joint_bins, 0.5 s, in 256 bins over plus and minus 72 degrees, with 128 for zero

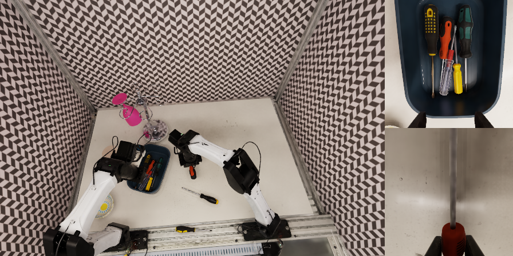R joints 45 128 107 -68 0 36, 310 -1 54, 1 0 -100, 14 -99 0, 21. L joints -17 70 59 -61 1 3, 244 229 145, 26 -10 -96, -33 -94 1, 48. Camera -93 -8 993, 55 -1 -84, -7 -100 -3

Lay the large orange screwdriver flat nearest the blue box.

128 132 125 135 128 134 0 128 128 128 128 128 128 141
